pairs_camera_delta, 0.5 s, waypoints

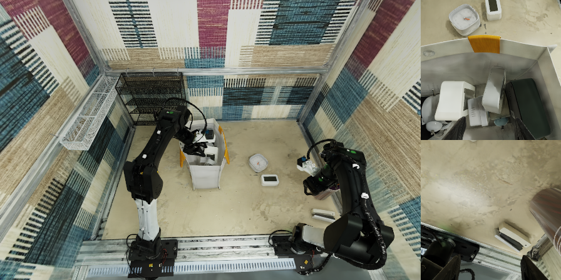R 430 206 748, 1 63 78, 89 -35 28, 60. L -31 48 808, 64 54 55, -14 78 -61, 46. Camera 883, -1 -63 -78

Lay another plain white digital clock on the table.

R: position x=+0 y=+0 z=+0 rotation rx=-0.1 ry=+0.0 rz=+0.0 grip=+1 | L: position x=+18 y=+63 z=+76 rotation rx=-12.6 ry=+3.1 rz=+9.4 grip=-1
